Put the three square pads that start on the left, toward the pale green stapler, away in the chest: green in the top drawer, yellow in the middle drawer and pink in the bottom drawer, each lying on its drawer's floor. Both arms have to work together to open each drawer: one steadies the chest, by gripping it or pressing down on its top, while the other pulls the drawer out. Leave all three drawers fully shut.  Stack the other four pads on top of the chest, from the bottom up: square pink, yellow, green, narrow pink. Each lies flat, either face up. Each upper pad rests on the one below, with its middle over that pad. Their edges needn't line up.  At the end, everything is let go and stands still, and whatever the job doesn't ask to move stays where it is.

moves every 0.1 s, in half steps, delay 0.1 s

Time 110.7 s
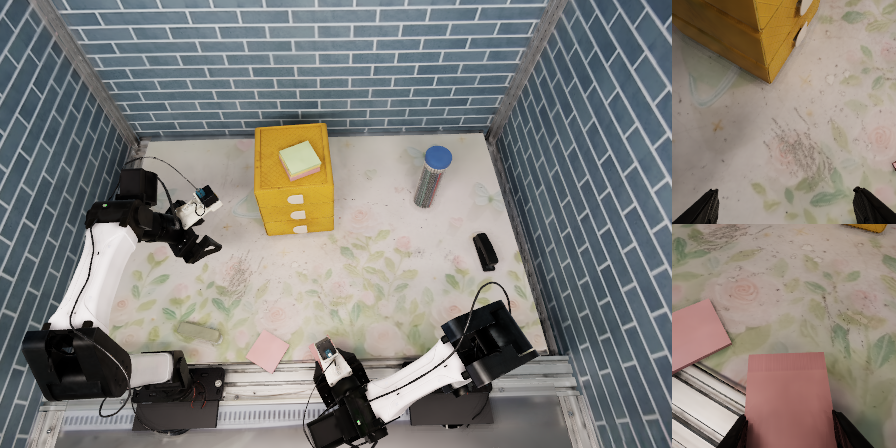C560 R496726296464561570587496549050 L429698355547583532559498419084

R475386594501488496490
R469390595499486497490
R466394600501486498490
R461394601499484504490
R457392603500484507490
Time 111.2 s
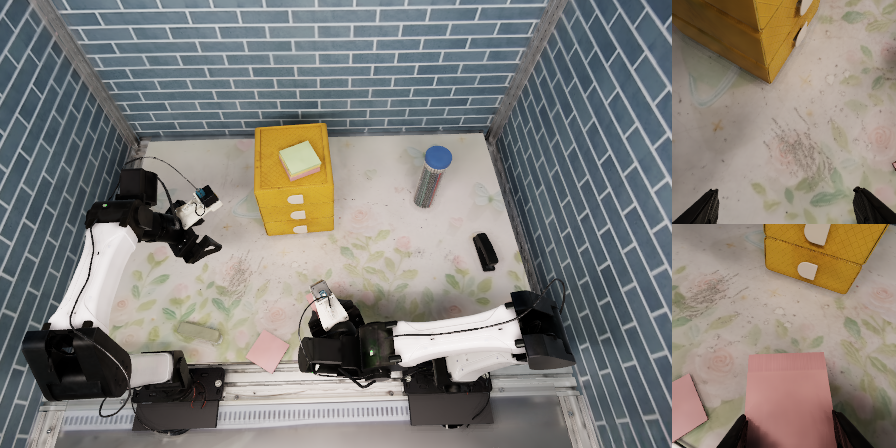C560 R495706318468562572589492546050 L429698355547583532559498419084

R454390607500484510490
R451388609501484513490
R450394613501486513490
R449404615500486510490
R449406618500486510490
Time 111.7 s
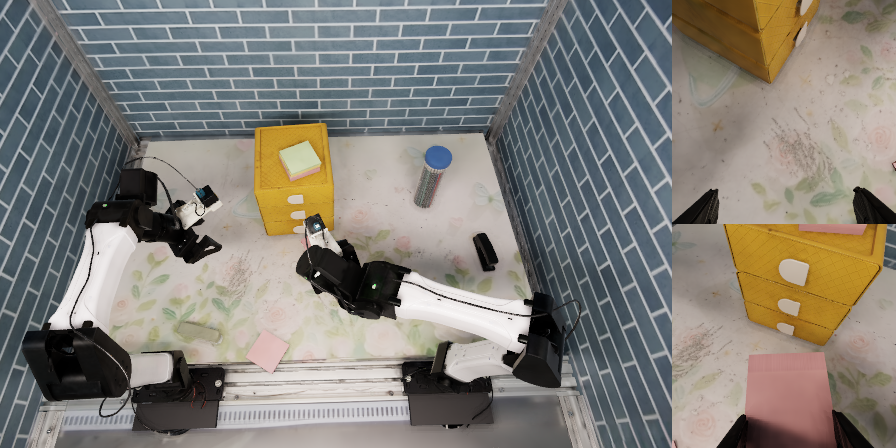C560 R492688343469562572589493544050 L429698355547583532559498419084

R451408619499486509490
R454414621499486509490
R457426625497488508490
R458436626496488507490
R455454634496490507490
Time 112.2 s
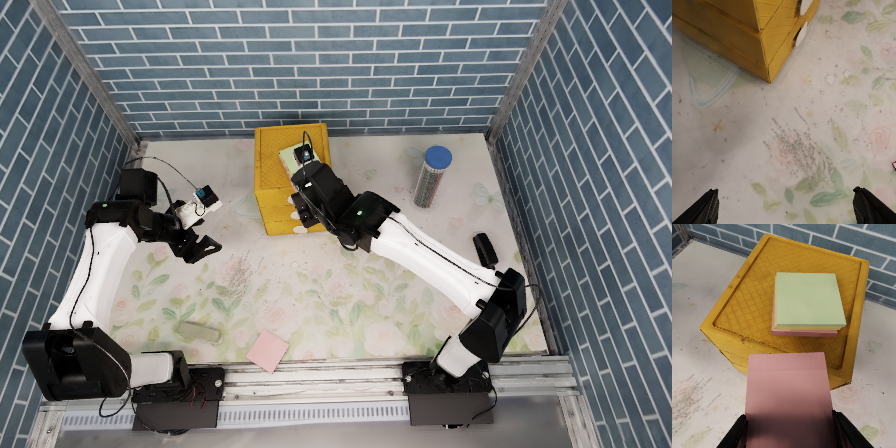C560 R487673371469563571590495544050 L429698355547583532559498419084

R454468640496492507490
R459496622497494508490
R465516602499496509490
R476514554499494509490
R477492528502494511490
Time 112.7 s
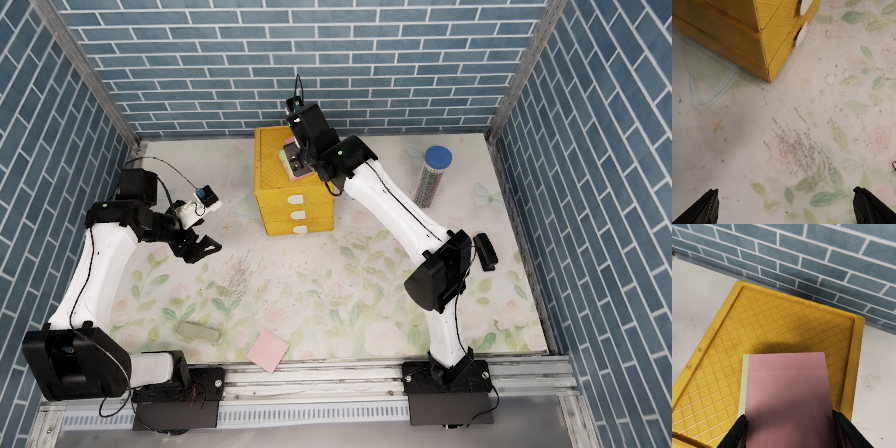C560 R482674397471566569591496542050 L429698355547583532559498419084

R479470510505492513490
R478460507508494513490
R480468508508494513490
R480472508507496512490
R482480509507496512490
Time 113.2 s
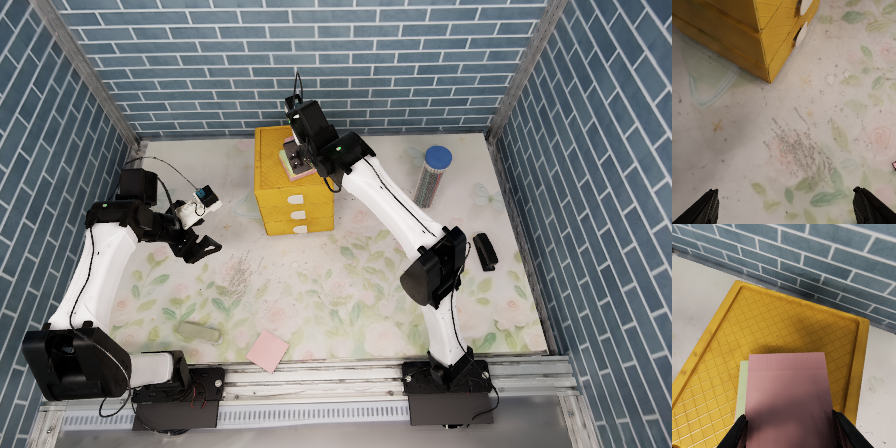C560 R482674398470567568590497543050 L429698355547583532559498419084

R484482509506498509490
R490490508506498506490
R495494504
R498498503
hold
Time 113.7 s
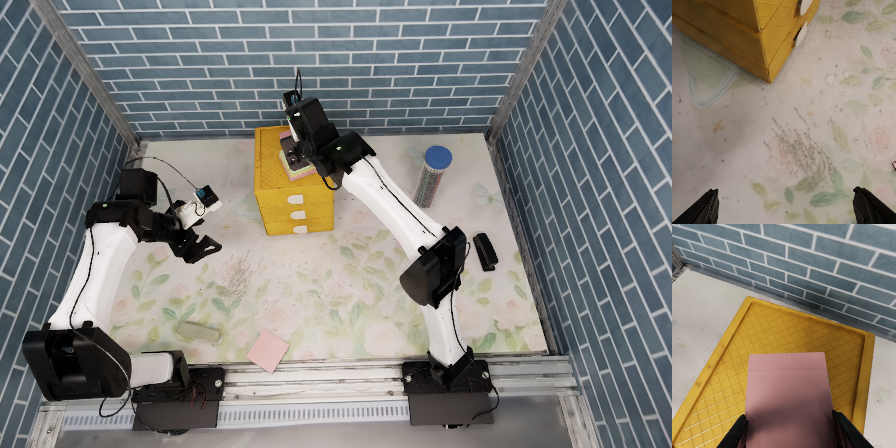C560 R479671400466563570590499544050 L429698355547583532559498419084

R503504499
R503506499
R504506498
R504506498
R503506499
hold
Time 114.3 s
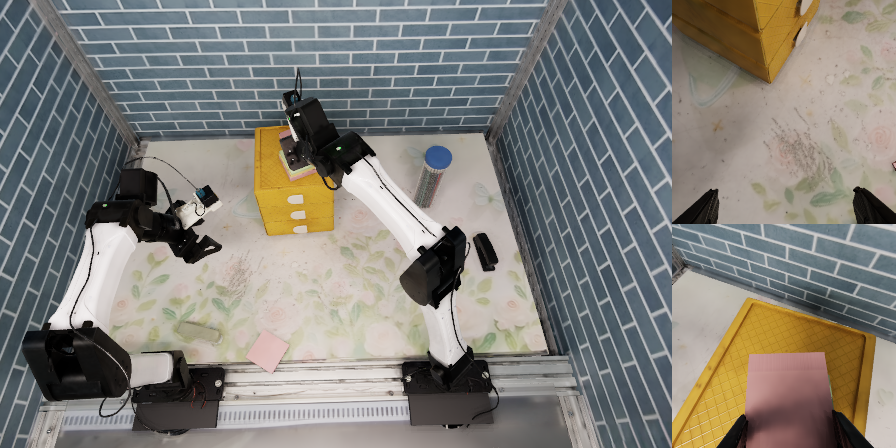C560 R479671400466563570590499544050 L429698355547583532559498419084

hold
hold
R501516498
R502530497
R504532498
R505506496
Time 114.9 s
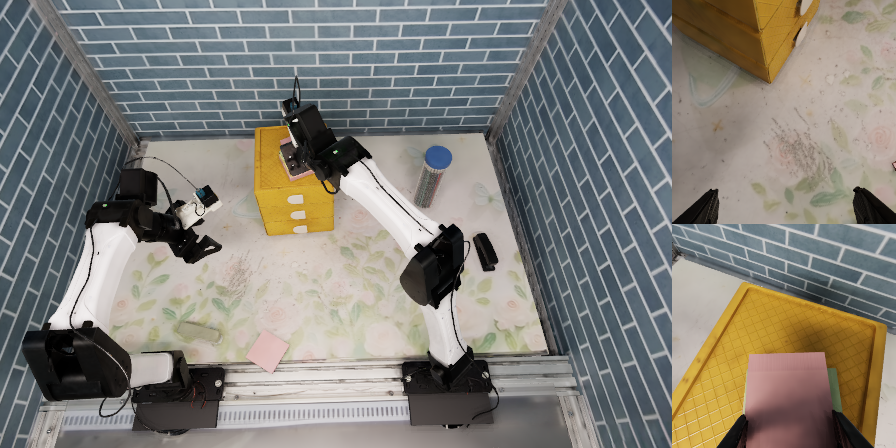C560 R479679400468567567589498545050 L429698355547583532559498419084

R501474498510500509490
R503478495507500507490
R503480495506500506490
R505486496504500505490
R506490494
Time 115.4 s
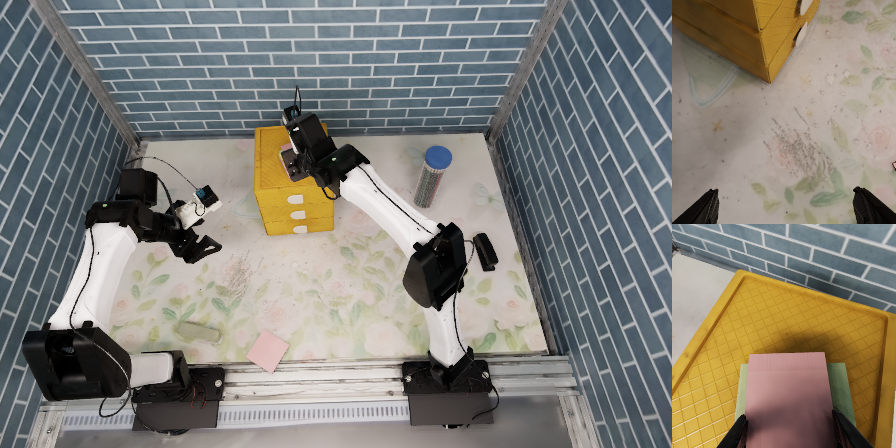C560 R479682400467565568590499545050 L429698355547583532559498419084

R507492493
R507492493
R507496490
R507494490
R507494490
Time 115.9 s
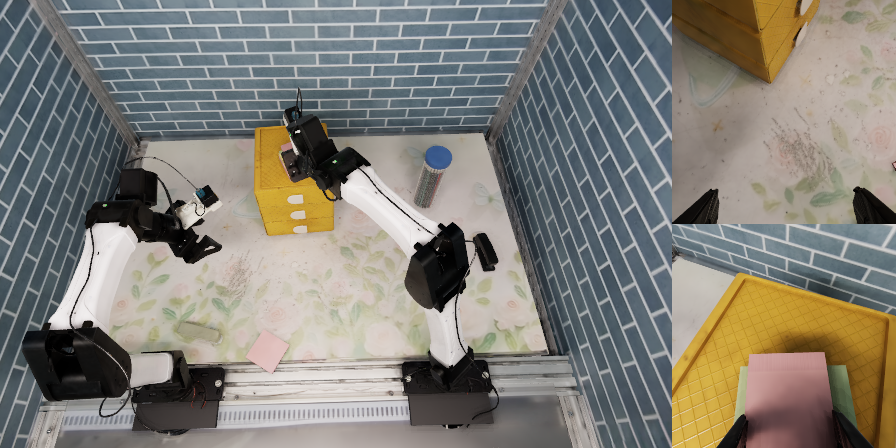C560 R479683401466563570590499545050 L429698355547583532559498419084

R507494490
R508494491
R508494491
R508494491
R507496490
R506496492
R504496493
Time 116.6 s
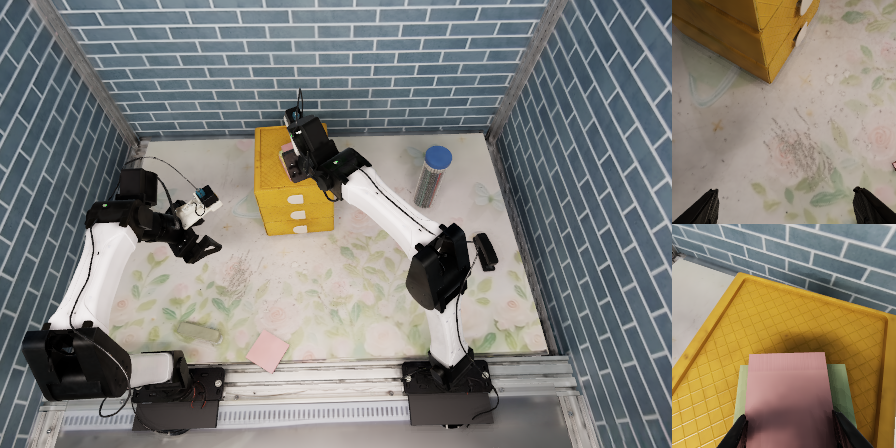C560 R479683400466563570590499545050 L429698355547583532559498419084

R503496495
R502498497
hold
hold
hold
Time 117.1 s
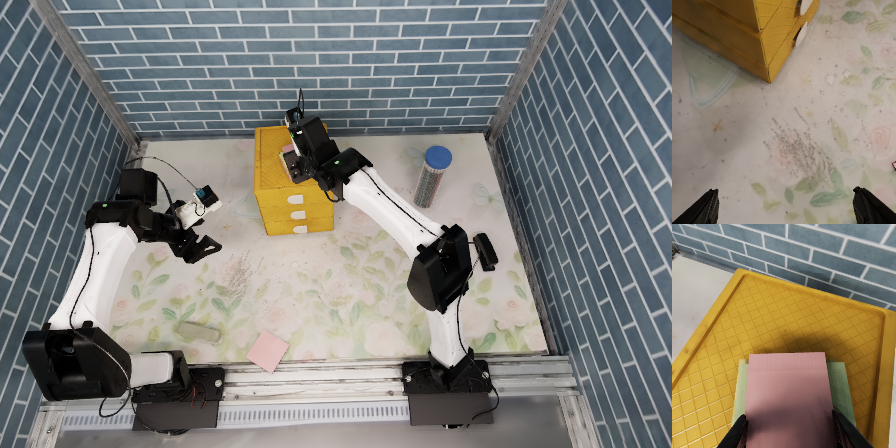C560 R480682399466564569589499545050 L429698355547583532559498419084

hold
R499498502502502501540
R499496502502502501540
R499496502502502501538
R497494501502500501507
R497496501
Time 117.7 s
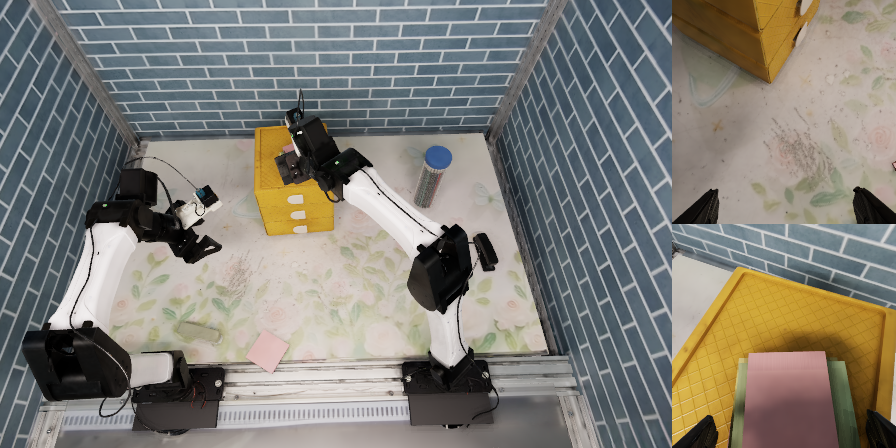C560 R480683399466564569590499545091 L429698355547583532559498419084

R497496501
R503480492498500499500
R510464485493500496500
R509430490498504499500 L519486522499492497500
R508406498505508503500 L535472545499486497500
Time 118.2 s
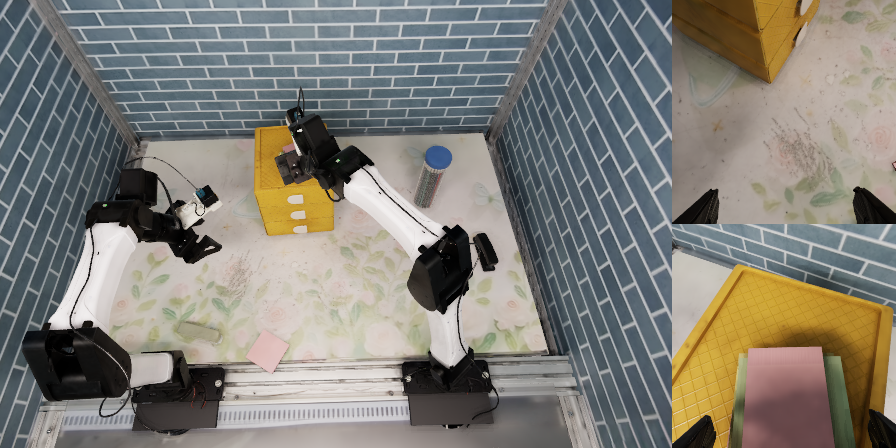C560 R481679398467565568590499544092 L429698355547583532559497419084

R505426482514522507500 L560450579501482496460
R506458466518534510500 L575434604503482495460
R502516422518540510500 L581430615503480495460
R500526396528542516500 L581434615503480495469
R501550395533540520500 L581444615503480495478
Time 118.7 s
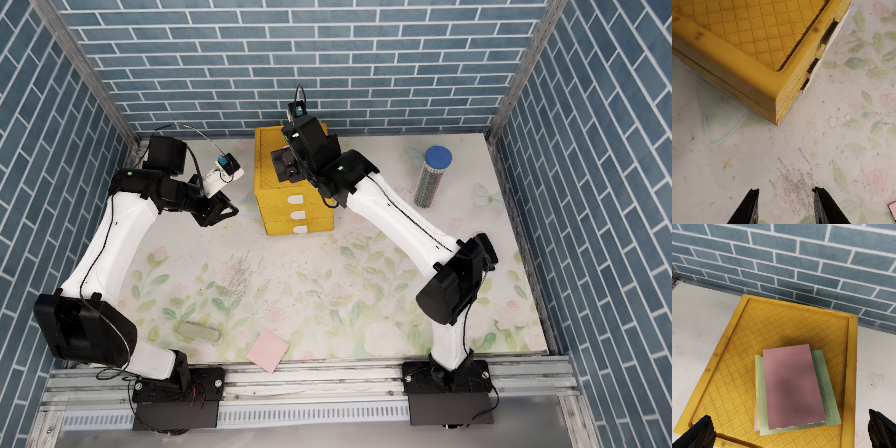C560 R482670388473558577594500533092 L444688371548581534562496422029

R499560412536540525500 L583452614502482497493
R493586442535536524478 L575466604504486498500
R488606461533532522478 L567474594504490498500
R486616481531526521487 L538490555503492499500
R484618492533524522500 L515498527499492502500
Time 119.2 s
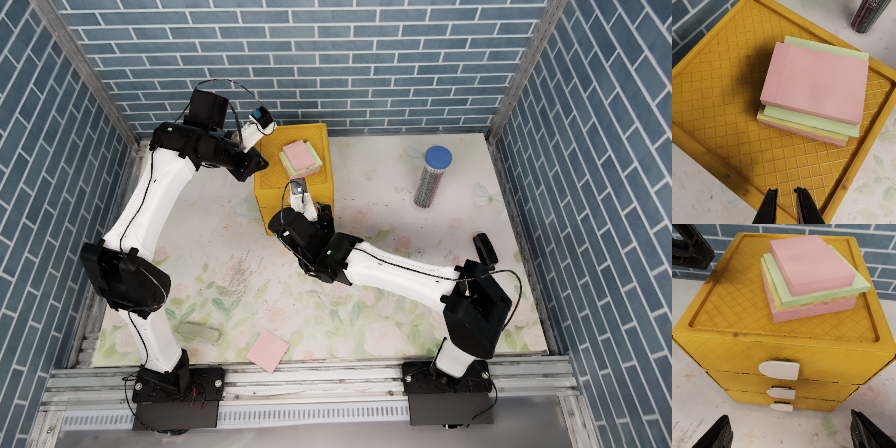C560 R481693367482546587598500520071 L461679393549577540565498424015

R480632508531520518500 L499504504498492503500
R479650513527516513500 L499500504499494502500
R488648521519512503500 L501500506
R497640527513510495500 L501500506
R497582522511508495500 L501498506
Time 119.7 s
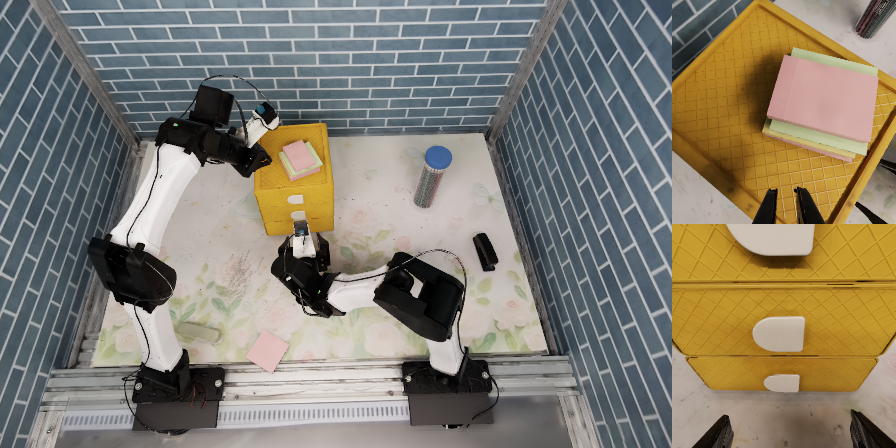C560 R480725367488536592599500513071 L461679394548578541567498426015

R500538514508506498500 L501500506
R502504511509506501500 L502502504
R504502508508506498500 L501504503
R507510507504506493500
R508514506503504492500
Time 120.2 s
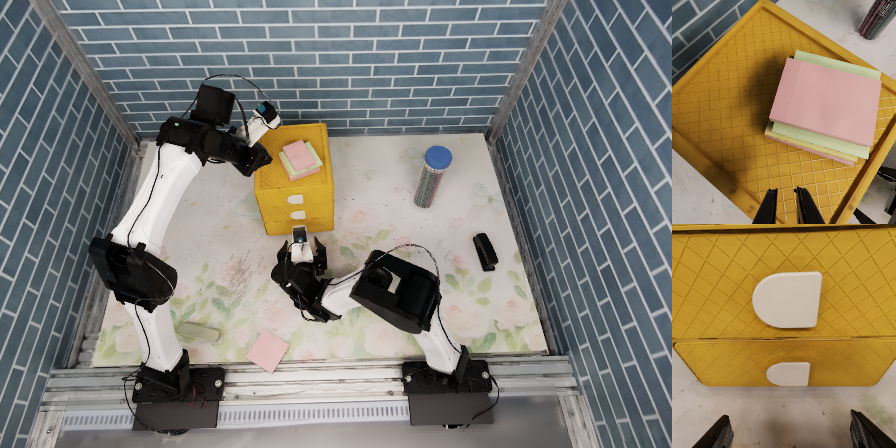C560 R478730368488533594599502512071 L461679395547578541568498427015

R508518503500504493500
R505516503499502494500
R503510502
hold
hold
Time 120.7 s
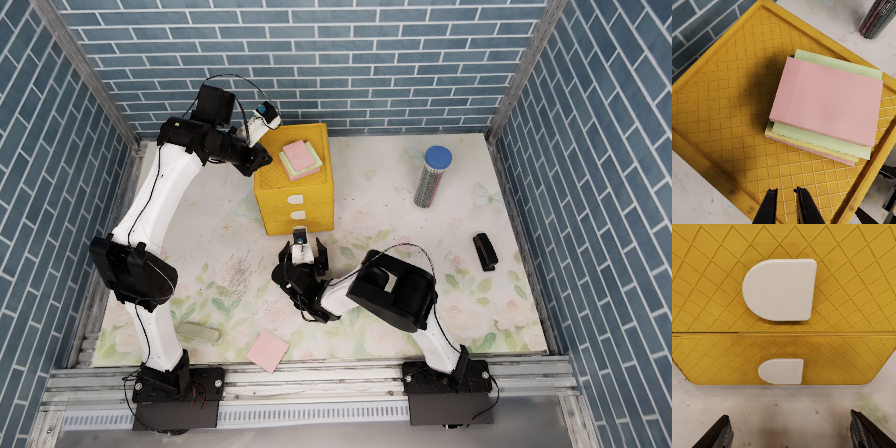C560 R480732368491533594599499510071 L461680395547578541568498427015

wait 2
R495508521 L498516496
R491516542 L496534492
R489520553 L496542492
R485518548 L496526492
R481512535501494503500 L498500499512500496500
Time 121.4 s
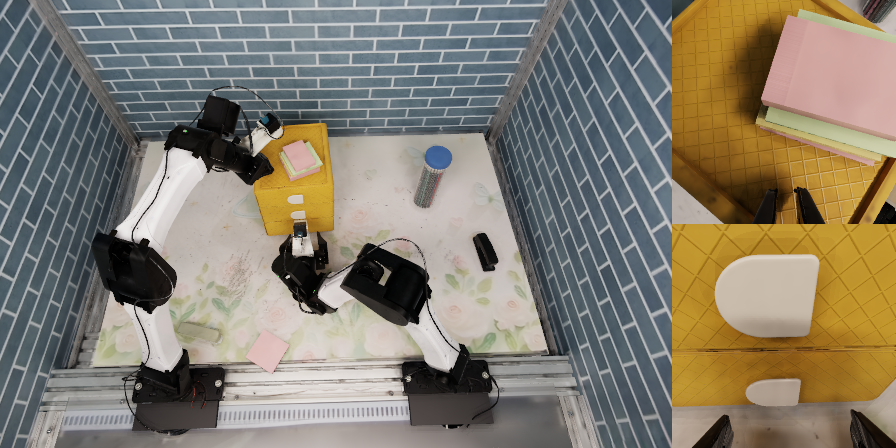C560 R480735375495533594600497507071 L461689394546581537568496427015

R480508530501492503500 L498494499512500496500
R482504519501492503500 L496502495509500497500
R484502509501492503500 L496512492506500499500
R486498500499494504500 L493518488
R485498497499494504500 L493524486
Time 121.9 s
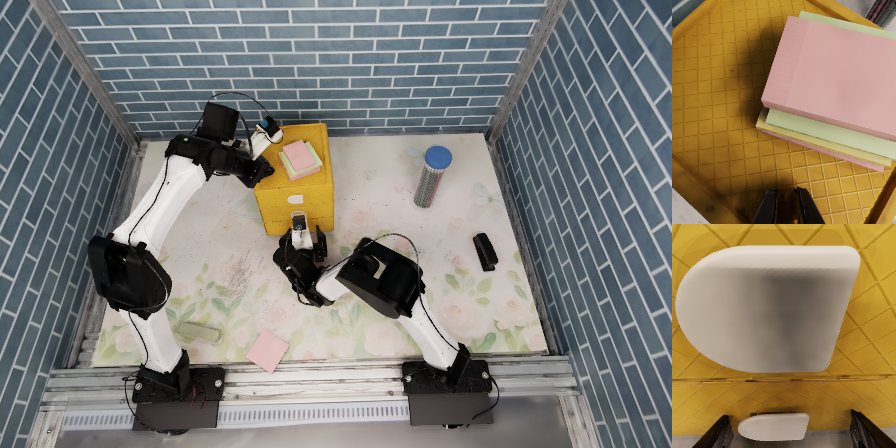C560 R479736380494532595600497507071 L461689395547577542568499426015

R487498498499494504500 L491530484
R488500497498494503500 L492534483
R488500497499494502500 L492540480493502503500
R492500497 L490546479491502503500
R494498498 L490548479489500505500
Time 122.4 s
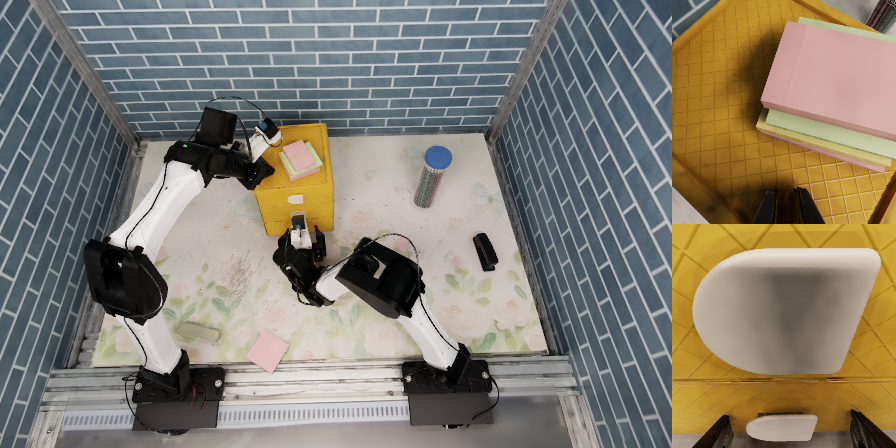C560 R478736380492532594600498509071 L462689395549575546568501426015

R498498499 L491548477487500505500
L491548477487500505500
L488548478484500506500
L488548475484500506500
L488548475483500508500
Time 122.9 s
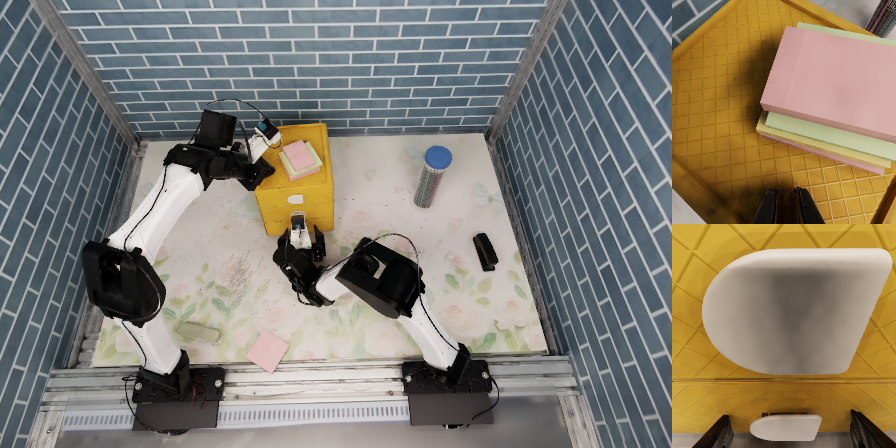C560 R478736380491532594599498510071 L462689395549573547568502426015

L490546476483500508500
L491546477483500508500
L490546476483500508500
R502500501500502500460 L488546478483500508500
R502500501500502500460 L488546478483500508500
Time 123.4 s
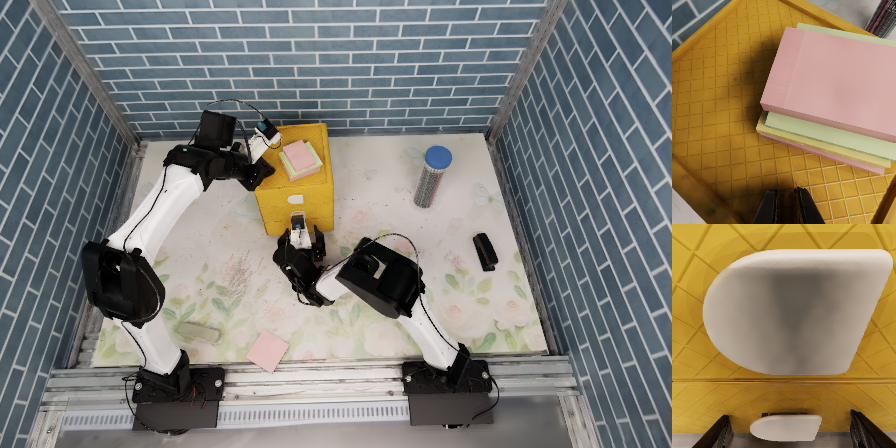C560 R478736380491532594599498510062 L462689395550573548568502426015

R500498500500500500478 L488546478483500508500
R504500501500502500494 L488546478483500508500
R504500501500502500494 L488544478483500508500
R503500499500502500494 L490546479483500508500
R509500480502504501504 L491546477483500508500
R514500461502508501500 L491546477483500508500
R523500431502510501500 L488544478483500508500
R527502407500510500500 L488544478483500508500
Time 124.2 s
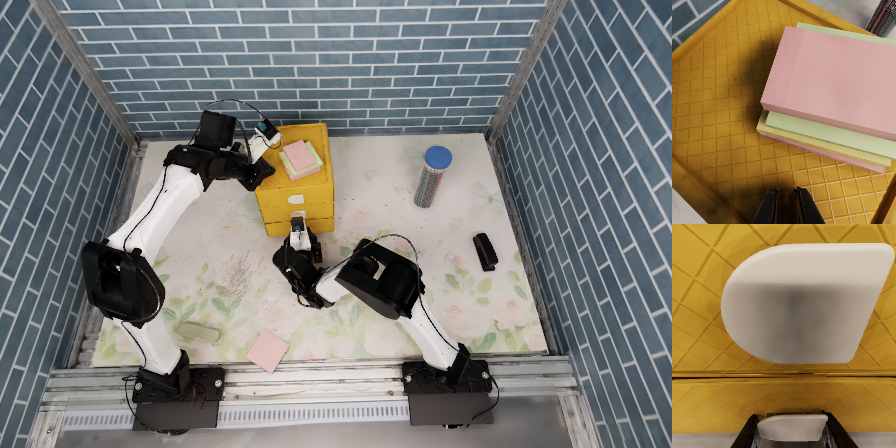C560 R477736378491532594599499510037 L462689395550573548567502426015

R529502392500510500500 L488544478483500508500
R531504390498510499500 L490546479483500508500
R533506390498508499500 L488546478483500508500
R535506391499508497500 L488546478483500508500
R533506394499506497500 L488544478483500508500
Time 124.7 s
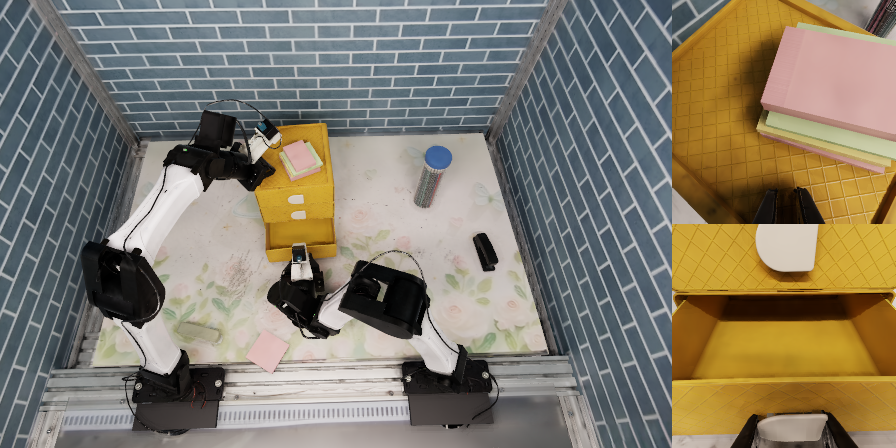C560 R479736358492531595600499509037 L462689395550573548567502426015

R532506399498506496500 L490546479483500508500
R524504415498502496500 L491546477483500508500
R515502428498498499500 L490544479483500508500
R513500456 L488546478483500508500
R511500473 L488546478483500508500
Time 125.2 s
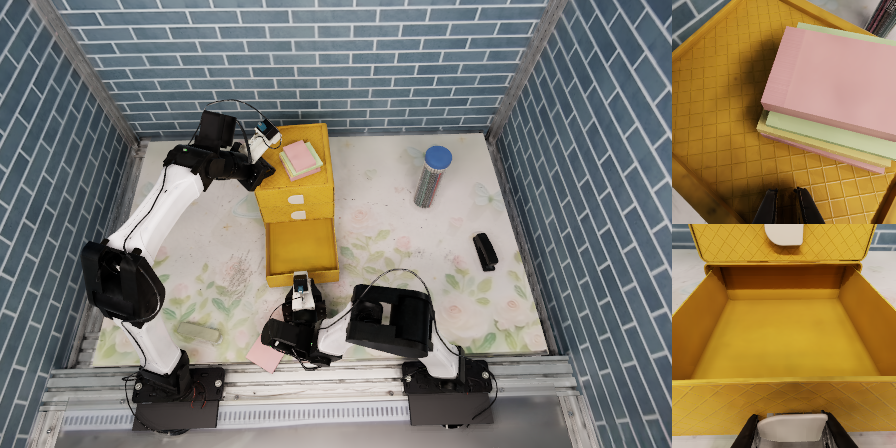C560 R481736341492531595600499509037 L462689395550573548567502426015

R509500487 L490544479483500508500
R509500490 L490546479483500508500
R508500491 L488546478483500508500
R508500491 L488544478483500508500
R507500493 L488546478483500508500
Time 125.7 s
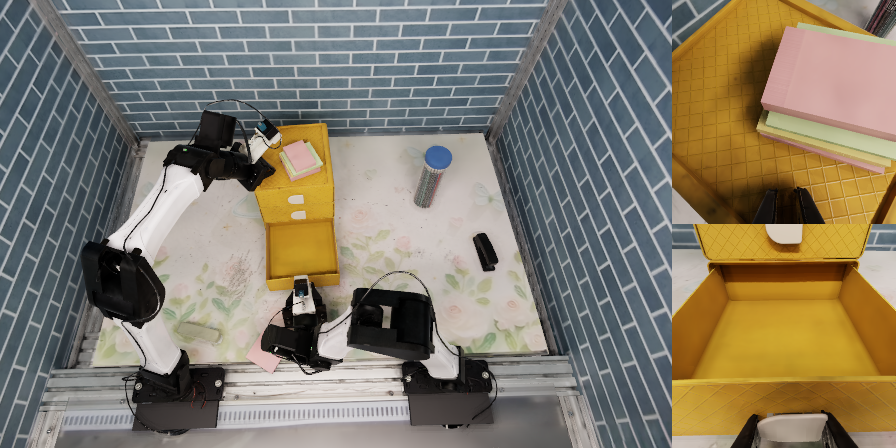C560 R481736339492531595600499509037 L462689395550572547567502426015

R508500496 L490544479483500508500
R504500498 L490544479483500508500
L490544479483500508500
L490544479484500509500
L490544479484500509500
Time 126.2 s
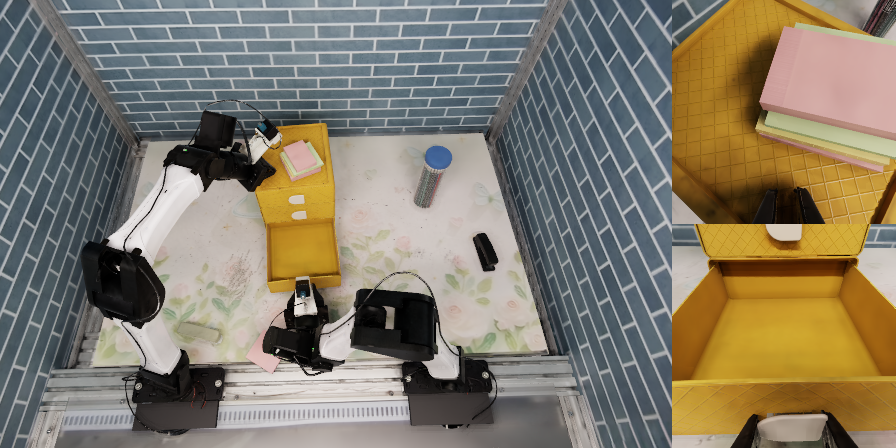C560 R482736338491532594600499510037 L462689394551572547567501426015

R502500501499502497533 L487514472479500510500
R502500501499502497533 L484482467473498511500
R499498502500500500521 L485466473473498511500
R493494503 L490450483483498508500
R495490482 L493428486497494505500
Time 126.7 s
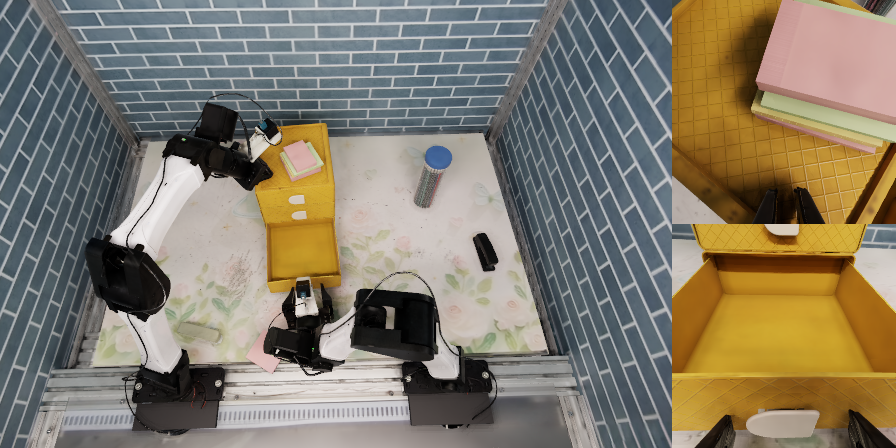C560 R483737338492533594599496509069 L461689392546580538568496427015

R501486462501500503500 L493410481505490503500
R509478451496486502500 L493426447509484504500
R517470454492476504500 L494448416507478504500
R562470479490464500500 L491480381504478505500
R588476499488454497500 L489482377511476502500
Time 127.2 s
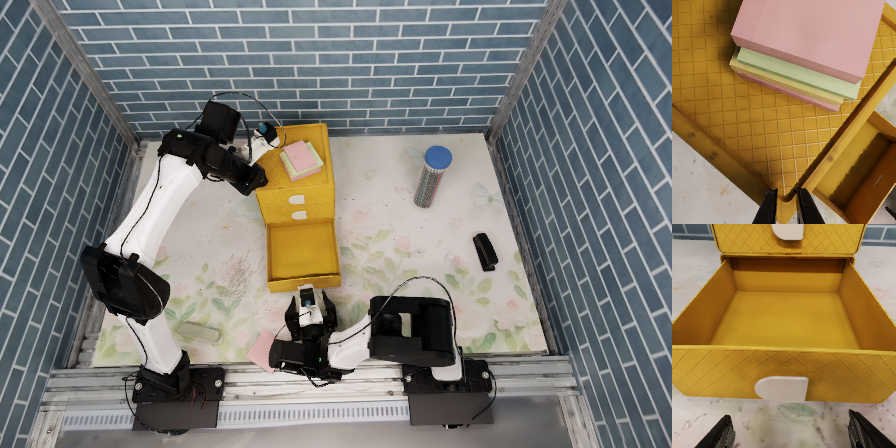C560 R486733331484535592598499517069 L459686380537587533572496431015

R605488516489462495500 L490498382512476501500
R601492529491474499500 L494510395513476499500
R548496518494482501500 L499522405511474498500
R511500505498486499500 L502530407509474497500
R482502498498488499500 L506534410509474497500
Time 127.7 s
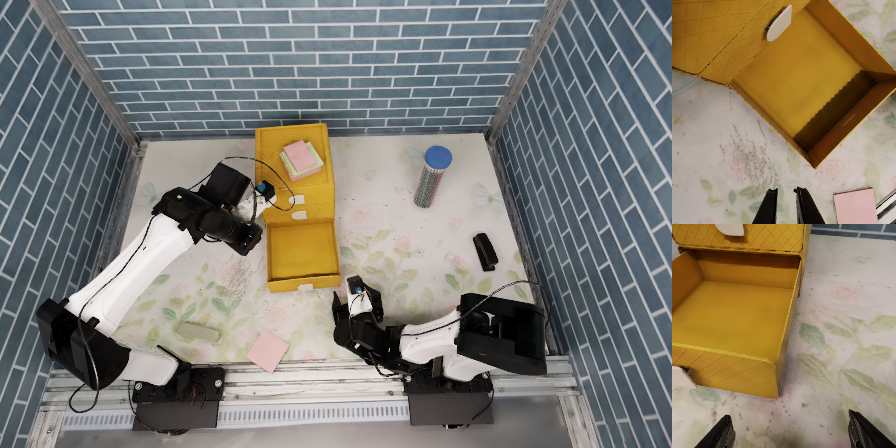C560 R509731335473541587595499530069 L456697349525593527578498437015

R485504497498490499500 L507536411509474494500
R489504498498494499500 L509542412509472494540
R491504499 L511546413508470491540
R493504500 L515550414507468490540
R497504501 L517552415503468488540
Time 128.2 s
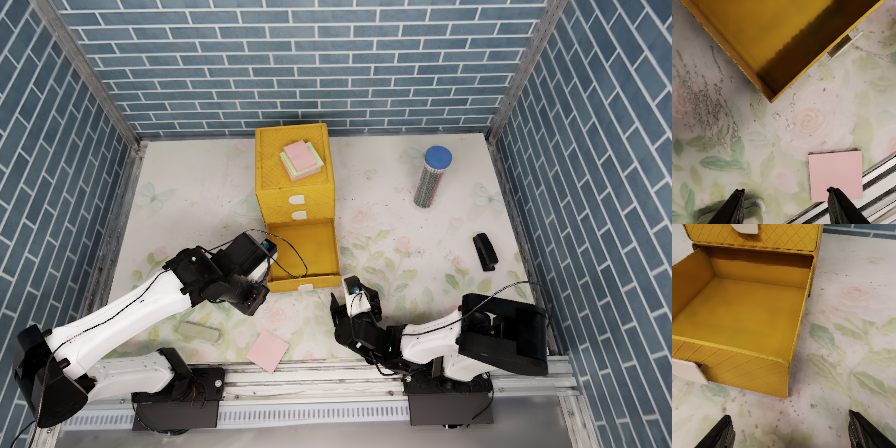C560 R507731334470542586594499534069 L454714323514597522582502443057

L520554412502468487531
L524558410500470486512
L524552417502480487500
L524544429501488488500
L526518465503488485500
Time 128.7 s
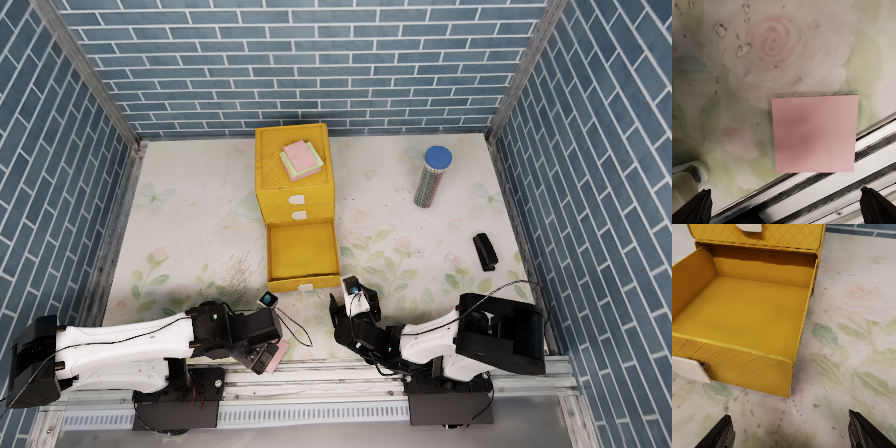C560 R506731334469542585594499535069 L452731299505598518584505446092

L530498491505486482500
L533486508506486480500
L531484511507490483500
L528484512506492485500
L527484511506494485500
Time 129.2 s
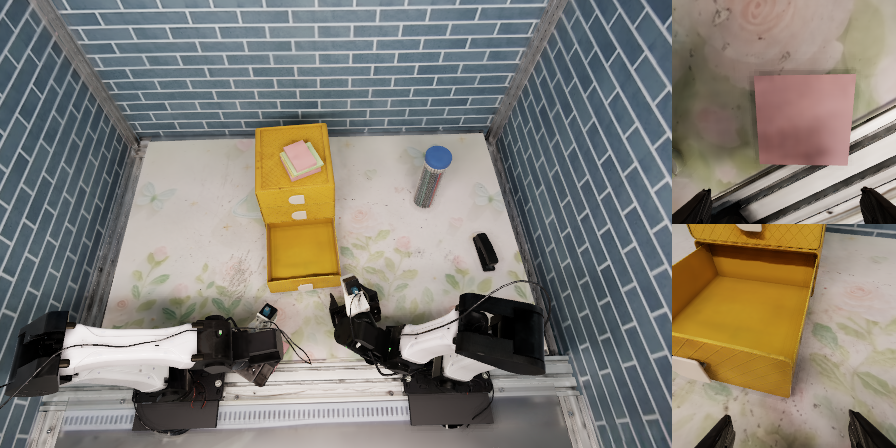C560 R506731334469542585594499535069 L453734296505598518586505449092

L525484510505496486500
L520486506505498489500
L514488505503500492500
L511490502
L507492500
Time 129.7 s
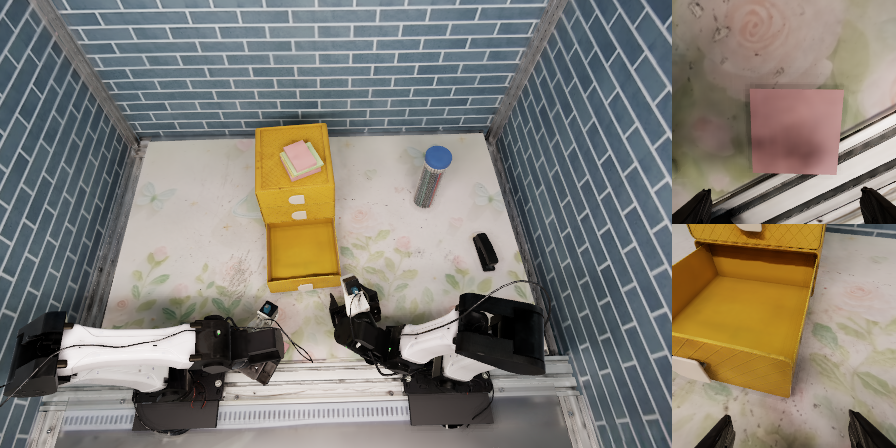C560 R506731334469542585594499535069 L455733297510597520587501451092

L504494501
hold
hold
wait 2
L506522506
L509540511
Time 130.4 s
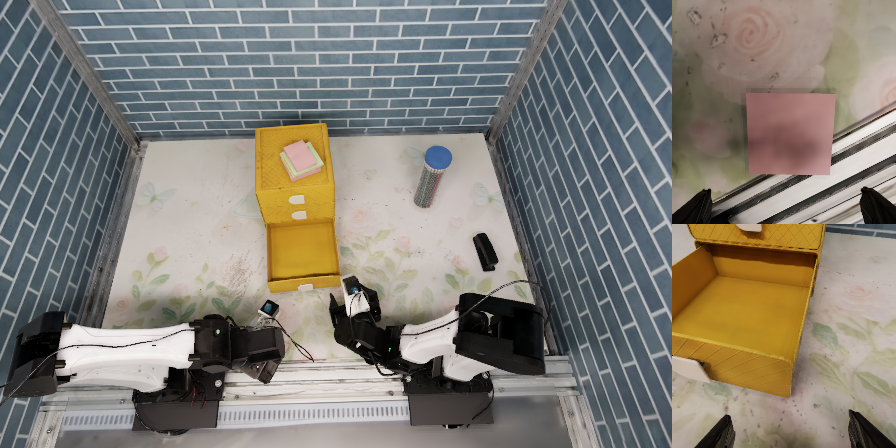C560 R506731334469542585594499535069 L456732297511597521587500451092

L512550511
L506556509498504503500
L504550505
L504546505
L502538501
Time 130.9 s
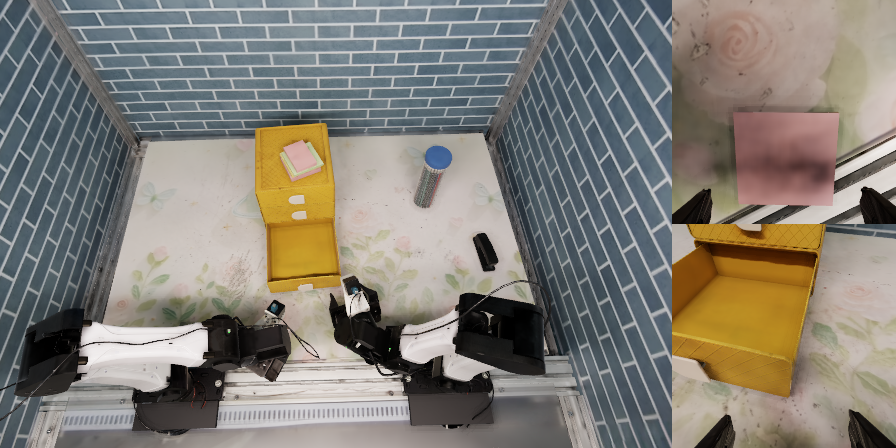C560 R506731334469542585594499535069 L459738299511597521587501450092

L498534499
L493532496
L490536493
L487536494
L487536494
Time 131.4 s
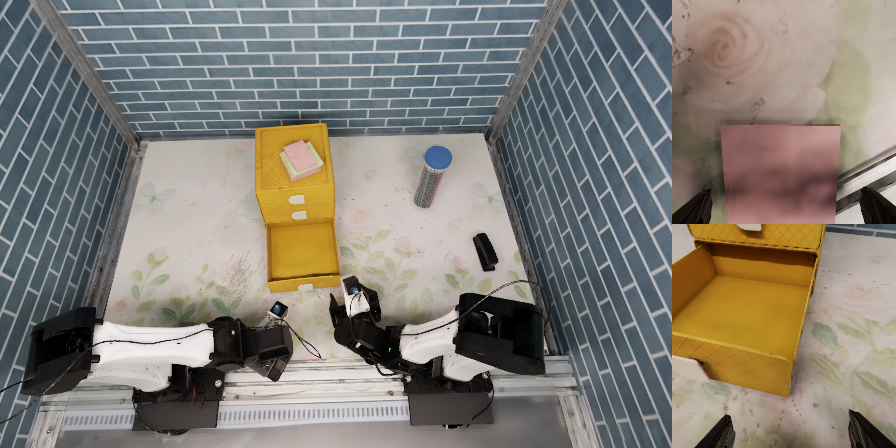C560 R506731334469542585594499535069 L460742300513597521587500450092

L487528494
L489524495
L489520495
L487520494497502505500
L486518493497502505500
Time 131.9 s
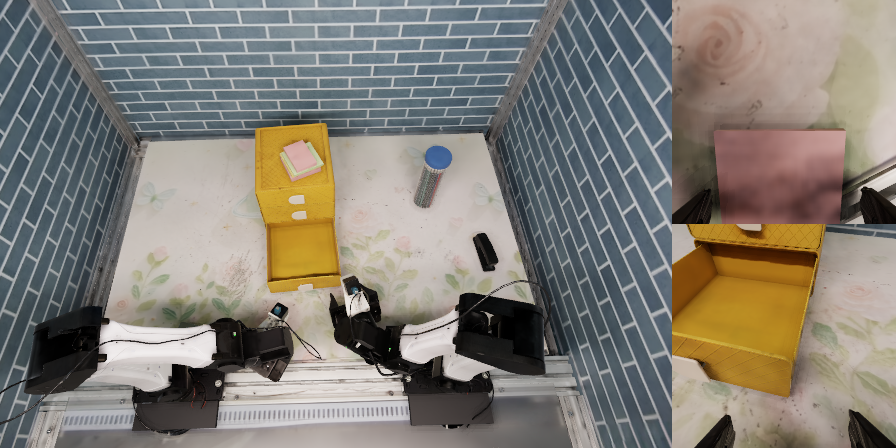C560 R506731334469542585594499535069 L460744300513597522586499450092

L483518493496502507500
L486516493497502505500
L492510494
L496504495
L495504497
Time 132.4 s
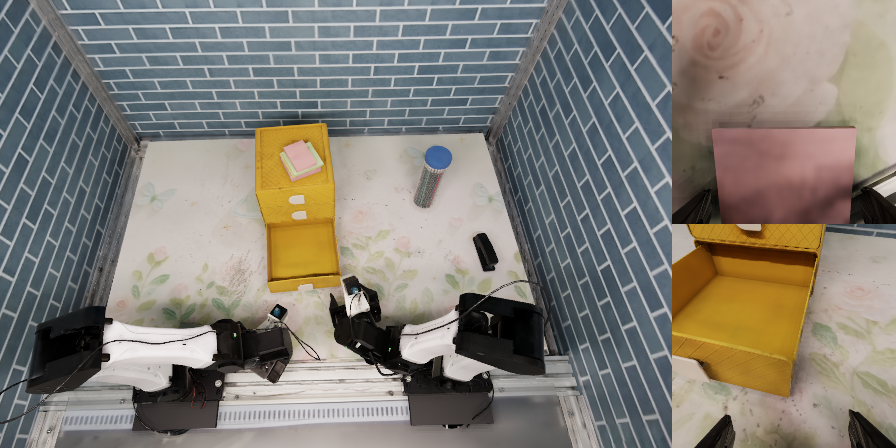C560 R507731334469542585594499535069 L459746299512597521586500449092

L495504497
L495504497
L495504497498500503460
L495504497498500503460
L492504497498500503460
L492504497499500504460
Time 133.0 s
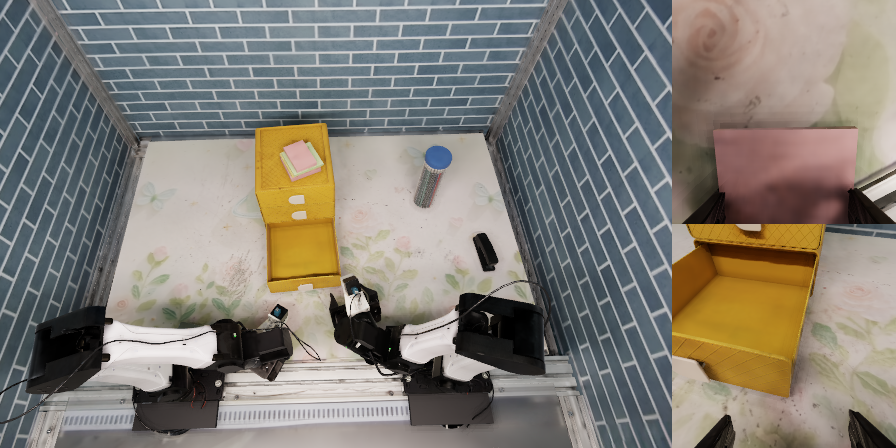C560 R507731334469542585594499534069 L459746299513597520586499449074

L492504497499500504460
L492504497499500504460
L481482497499500509490
L470460494497500515490
L475434498497508515490
L493412503500518507490
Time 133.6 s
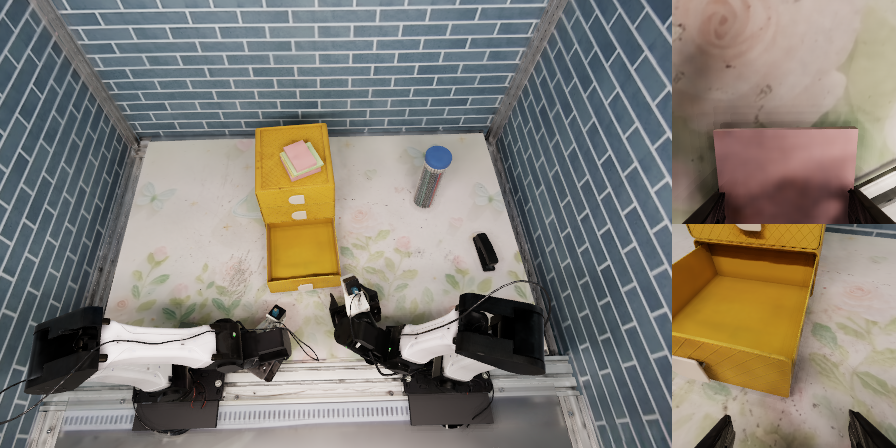C560 R507731334469542585594499534069 L456744298508598519586503449074

L528394538506540499490
L542386570508558498490
L556392606513568499490
L565402621516574498490
L566424634516578501490
